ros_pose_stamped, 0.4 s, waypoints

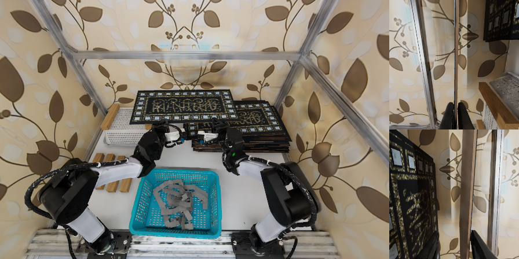R 461 -146 221, 94 33 -6, 7 -2 100, 38. L 450 87 243, 99 -12 -2, -2 4 -100, 4. Camera -56 -58 798, 64 1 -77, 1 -100 -1
right_pose: {position: {x: 0.4613, y: -0.1461, z: 0.2213}, orientation: {x: 0.433, y: 0.584, z: 0.570, w: 0.384}}
right_gripper: {position: 0.0378}
left_pose: {position: {x: 0.4501, y: 0.0868, z: 0.2433}, orientation: {x: -0.463, y: 0.544, z: -0.516, w: 0.473}}
left_gripper: {position: 0.0039}

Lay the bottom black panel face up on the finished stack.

right_pose: {position: {x: 0.4702, y: -0.1449, z: 0.2327}, orientation: {x: 0.424, y: 0.566, z: 0.588, w: 0.393}}
right_gripper: {position: 0.0000}
left_pose: {position: {x: 0.4498, y: 0.0870, z: 0.2437}, orientation: {x: -0.463, y: 0.544, z: -0.515, w: 0.473}}
left_gripper: {position: 0.0000}
